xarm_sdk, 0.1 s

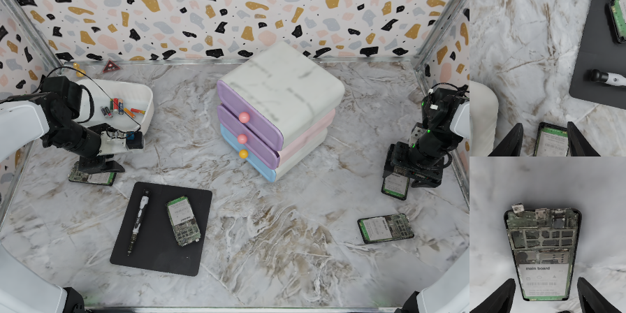R 337 -390 24, -3 1 -100, -39 -92 0, 63. L 352 287 70, 16 -32 -93, -99 -9 -14, 47. Camera 7 -5 697, 50 3 -87, 3 -100 -2
right.set_servo_cartesian([337.3, -389.8, 24.2, 179.9, 1.7, -23.0])
right.set_gripper_position(605)
left.set_servo_cartesian([351.5, 286.6, 70.0, -171.6, -19.1, -87.6])
left.set_gripper_position(443)

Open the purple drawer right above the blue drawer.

right.set_servo_cartesian([325.0, -369.9, 83.1, 180.6, 1.8, -19.8])
right.set_gripper_position(610)
left.set_servo_cartesian([376.1, 207.4, 105.1, -161.3, -38.9, -84.1])
left.set_gripper_position(435)
